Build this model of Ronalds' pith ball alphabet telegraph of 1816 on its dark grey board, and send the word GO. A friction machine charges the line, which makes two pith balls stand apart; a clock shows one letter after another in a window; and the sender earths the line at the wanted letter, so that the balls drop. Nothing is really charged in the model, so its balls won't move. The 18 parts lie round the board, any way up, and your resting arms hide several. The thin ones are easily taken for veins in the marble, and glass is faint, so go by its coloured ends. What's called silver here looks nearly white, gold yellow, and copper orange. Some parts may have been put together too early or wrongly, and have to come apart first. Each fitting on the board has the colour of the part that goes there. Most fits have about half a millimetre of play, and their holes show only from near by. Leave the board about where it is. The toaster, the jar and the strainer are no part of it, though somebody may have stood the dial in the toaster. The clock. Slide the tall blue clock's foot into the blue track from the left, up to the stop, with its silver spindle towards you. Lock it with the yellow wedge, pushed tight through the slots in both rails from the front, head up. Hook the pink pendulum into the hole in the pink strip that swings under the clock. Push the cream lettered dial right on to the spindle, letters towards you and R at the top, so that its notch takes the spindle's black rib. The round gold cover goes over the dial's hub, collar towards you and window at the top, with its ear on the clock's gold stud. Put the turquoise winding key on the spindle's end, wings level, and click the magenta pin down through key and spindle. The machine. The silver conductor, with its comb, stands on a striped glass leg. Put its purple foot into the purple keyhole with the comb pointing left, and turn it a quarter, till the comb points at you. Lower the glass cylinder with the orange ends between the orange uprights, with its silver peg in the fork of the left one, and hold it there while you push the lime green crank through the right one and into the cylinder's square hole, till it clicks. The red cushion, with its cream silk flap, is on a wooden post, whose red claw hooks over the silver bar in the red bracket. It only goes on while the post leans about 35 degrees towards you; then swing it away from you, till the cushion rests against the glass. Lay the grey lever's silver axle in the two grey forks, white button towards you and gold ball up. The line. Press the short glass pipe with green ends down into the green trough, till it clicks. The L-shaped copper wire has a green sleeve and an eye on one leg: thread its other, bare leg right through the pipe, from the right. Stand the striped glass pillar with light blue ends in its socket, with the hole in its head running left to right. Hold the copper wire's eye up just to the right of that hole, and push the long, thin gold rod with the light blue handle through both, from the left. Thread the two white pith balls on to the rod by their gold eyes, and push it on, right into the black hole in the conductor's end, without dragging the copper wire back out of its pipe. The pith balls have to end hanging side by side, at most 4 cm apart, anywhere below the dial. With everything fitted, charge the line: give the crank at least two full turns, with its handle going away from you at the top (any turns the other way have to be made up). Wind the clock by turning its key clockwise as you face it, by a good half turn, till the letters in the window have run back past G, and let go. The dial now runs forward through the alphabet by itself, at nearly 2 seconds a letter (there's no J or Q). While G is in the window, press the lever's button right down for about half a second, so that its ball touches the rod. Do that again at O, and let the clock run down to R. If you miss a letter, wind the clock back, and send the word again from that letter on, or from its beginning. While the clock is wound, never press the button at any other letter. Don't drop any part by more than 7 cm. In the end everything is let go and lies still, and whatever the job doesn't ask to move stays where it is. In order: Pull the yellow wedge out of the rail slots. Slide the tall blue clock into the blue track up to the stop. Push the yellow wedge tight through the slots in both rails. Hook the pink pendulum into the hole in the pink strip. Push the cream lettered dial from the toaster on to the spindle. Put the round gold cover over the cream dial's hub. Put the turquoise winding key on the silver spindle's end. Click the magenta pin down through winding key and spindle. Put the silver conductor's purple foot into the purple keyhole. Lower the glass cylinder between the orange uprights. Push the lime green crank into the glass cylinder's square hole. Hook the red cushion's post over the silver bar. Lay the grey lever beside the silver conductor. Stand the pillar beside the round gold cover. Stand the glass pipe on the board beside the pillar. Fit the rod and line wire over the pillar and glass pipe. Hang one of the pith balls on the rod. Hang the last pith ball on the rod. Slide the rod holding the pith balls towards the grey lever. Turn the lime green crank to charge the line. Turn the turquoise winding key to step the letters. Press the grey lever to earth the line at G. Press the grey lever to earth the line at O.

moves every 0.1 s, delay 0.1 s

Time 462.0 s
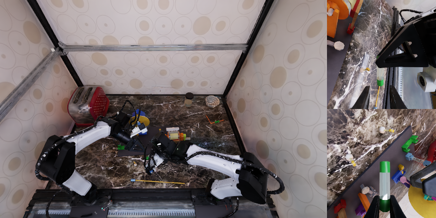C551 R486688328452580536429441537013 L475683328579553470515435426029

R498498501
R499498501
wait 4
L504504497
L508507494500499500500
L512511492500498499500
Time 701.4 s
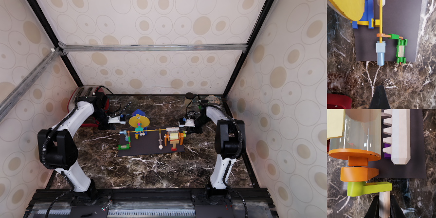C551 R536702364450586494492502600013 L427685361525597503508501400000

R504511487504500499490
R504503498507500499490
R504501499508499498490
R504501495506499498490
R505501490505499498490
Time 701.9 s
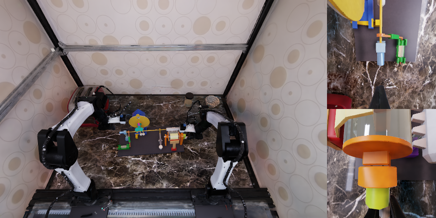C551 R537706358449586493492503600013 L427685361525597503508501400000

R505501493504499498490
R504499493503499498490
R505498492502499497490
R505497490501499497490
R505496489
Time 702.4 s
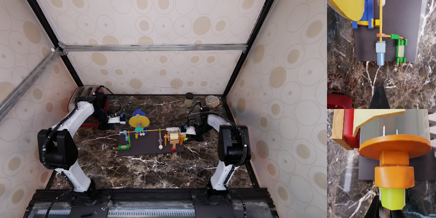C551 R537706356448585496493500600013 L427685361525597503508501400000

R505495488
R505495489
R505496491
R505497493
R505497494
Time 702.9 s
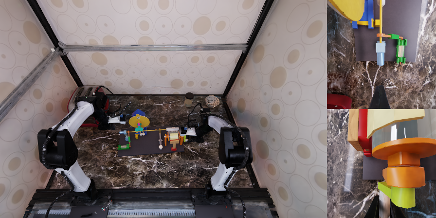C551 R537705354448586496493500600013 L427685361525597503508501400000

R505497494
R505497494
R504497494
R504498496
R504499498
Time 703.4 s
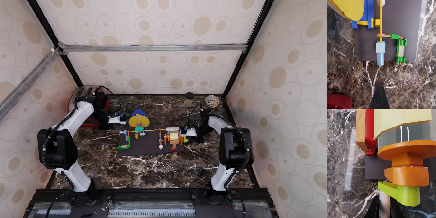C551 R537705353449586496492500600013 L427686361525597503508501400000

R503500499
R502501499
hold
R501494494
R502487488
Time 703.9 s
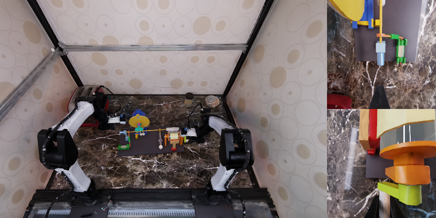C551 R538704352450586496491499600013 L427686361525597503508501400000

R502480487
R501476490
R499475496
R498473500
R498473507
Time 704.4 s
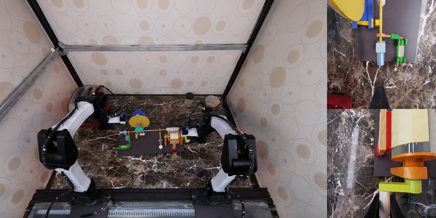C551 R538697349451587496491500600013 L427686361525597503508501400000

R498473513
R498477519
R497483521
R497492521496501501490
R496495524497501501490
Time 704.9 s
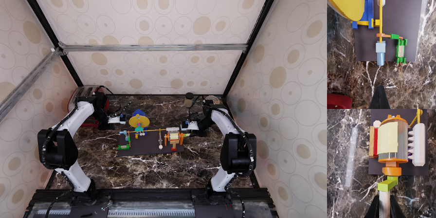C551 R538689354451587496490498599013 L427686361525597503508501400000

R496500529
R496504531
R497511531
R497517529502502502490
R497524525502502502490
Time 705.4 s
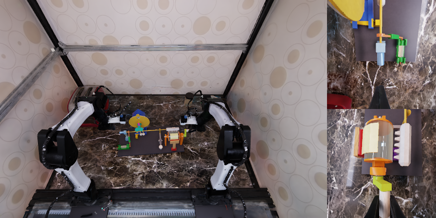C551 R537689361451587494489501599013 L427686361525597503508501400000

R497529522
R498533514
R498535507
R499534499
R500531492
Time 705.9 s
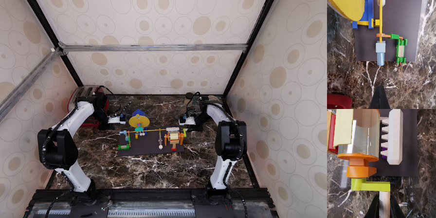C551 R536697367451587497490498599013 L427686361525597503508501400000

R501527485497501501490
R501521481
R501511480
R500504487505501502490
R500499489506501501490
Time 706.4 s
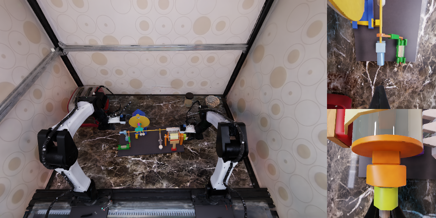C551 R537706356451587491490505599013 L427686361525597503508501400000

R500498490505501501490
R500498493503501501490
R500495492
R500491491
R500488492
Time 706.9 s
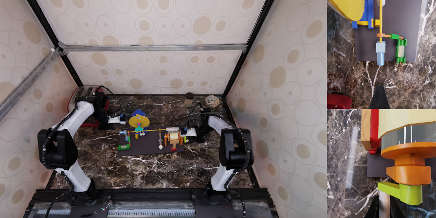C551 R538704352451587495491500600013 L427686361525597503508501400000

R500486493
R500490496
R499494499
R499496500
R499497501
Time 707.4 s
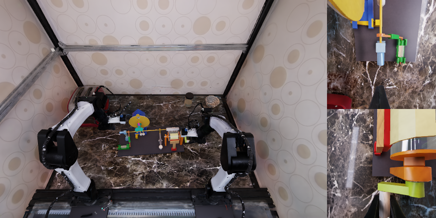C551 R538701349451587496491500600013 L427686361525597503508501400000

R499497501
R499497501
R499497501
R499497501
R499498501
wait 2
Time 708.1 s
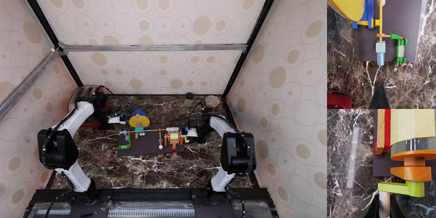C551 R538700349451587495491500600013 L427686361525597503508501400000

hold
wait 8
R500500501501500501516
R500500501501500501516
R500500501501500501513
R498500501
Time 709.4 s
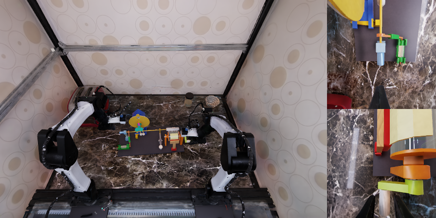C551 R538700349451587495492501600027 L427686361525597503508501400000

hold
hold
R504492501
R510483501
R514475501
R516470501
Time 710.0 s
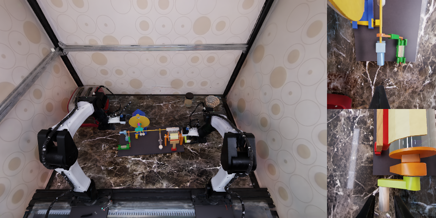C551 R540698350450587496492500600027 L427686361525597503508501400000

R510478497
R505488494
R501495493498498500500
R500497495
R501497497
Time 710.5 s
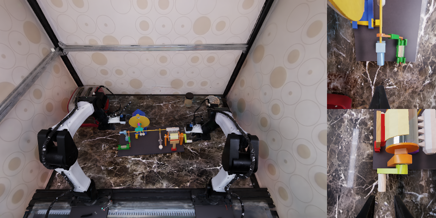C551 R543692350450586497492499600027 L427686361525597503508501400000

R501497498
R501497499
R501498500
R501498501
hold
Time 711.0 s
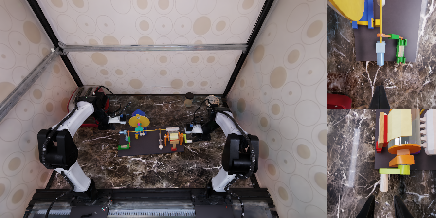C551 R543691350450586496491500600027 L427686361525597503508501400000

hold
hold
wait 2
R504493498506498500500 L504490500500493492514
R508484495512496500500 L507479499499486484507
R505483487521495501491 L512473499499477475506
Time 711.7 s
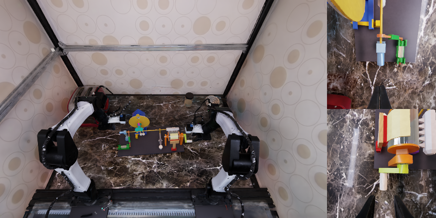C551 R544690350450587498491497600027 L427685361527596503511500401006

R500489479527494501491 L517468499501472470500
R488501472532493502488 L523470497502470467500
R480507476538493502493 L526473498503469465500
R471512483541493502493 L527478500503469465505
R464512491543494502500 L526479503503468464505
